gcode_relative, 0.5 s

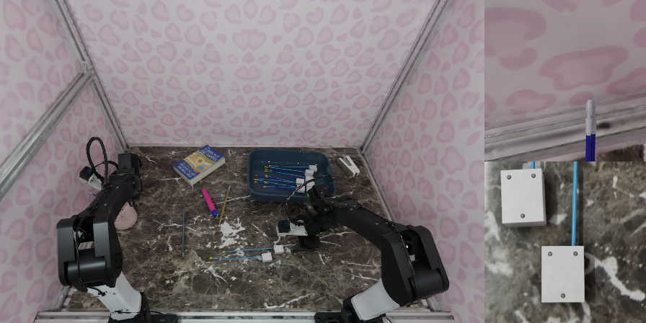R 238 -158 63, -6 51 -86, 100 9 -1, 55. L 358 491 153, 18 80 -57, 97 -23 -2, 12. Camera -133 39 890, 66 -3 -75, -2 -100 3

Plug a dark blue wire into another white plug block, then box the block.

T1 G91 G1 X0.6 Y0.5 Z-0.5 A0.1 B-0.1 C0.2 S54.4
T2 G91 G1 X0.0 Y0.0 Z0.0 A0.0 B0.0 C0.0 S12.8
